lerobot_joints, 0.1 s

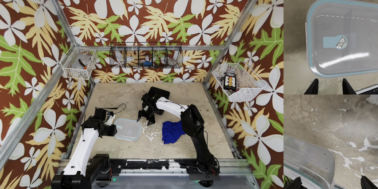R joints 41 127 103 -60 -31 50, 277 65 61, -28 44 -85, -16 -90 -41, 84. L joints -1 57 44 -62 15 4, 188 261 111, 24 -25 -94, -15 -96 22, 33. Camera -104 63 864, 63 1 -78, 0 -100 -1
{"right_j1.pos": 41.3, "right_j2.pos": 127.5, "right_j3.pos": 103.4, "right_j4.pos": -59.8, "right_j5.pos": -30.7, "right_j6.pos": 49.6, "right_grip.pos": 92, "left_j1.pos": -0.7, "left_j2.pos": 56.7, "left_j3.pos": 43.8, "left_j4.pos": -61.7, "left_j5.pos": 14.9, "left_j6.pos": 4.3, "left_grip.pos": 35}

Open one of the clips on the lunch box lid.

{"right_j1.pos": 38.8, "right_j2.pos": 123.9, "right_j3.pos": 97.7, "right_j4.pos": -54.5, "right_j5.pos": -45.7, "right_j6.pos": 22.6, "right_grip.pos": 90, "left_j1.pos": -5.9, "left_j2.pos": 60.6, "left_j3.pos": 46.5, "left_j4.pos": -56.8, "left_j5.pos": 17.6, "left_j6.pos": -18.9, "left_grip.pos": 6}
